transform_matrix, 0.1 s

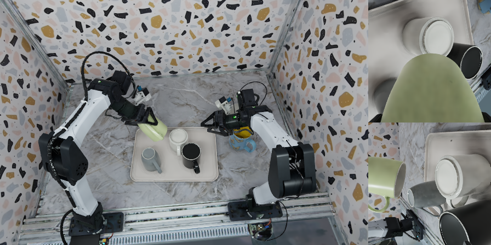R 292 -149 181, 17 85 -50, 1 -51 -86, 54. L 319 80 201, -8 -57 -81, -36 -74 56, 76. Camera -171 -40 943, 54 -2 -84, -8 -100 -2
right matrix: 0.985 0.010 0.170 0.292 -0.142 -0.507 0.850 -0.149 0.095 -0.862 -0.498 0.181; gripper: 0.054
left matrix: 0.929 -0.360 -0.082 0.319 -0.339 -0.745 -0.575 0.080 0.146 0.562 -0.814 0.201; gripper: 0.076

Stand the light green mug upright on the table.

right matrix: 0.978 0.019 0.209 0.299 -0.195 -0.284 0.939 -0.114 0.077 -0.959 -0.274 0.211
left matrix: 0.972 -0.230 -0.043 0.318 -0.164 -0.540 -0.825 0.070 0.166 0.810 -0.563 0.232; gripper: 0.035
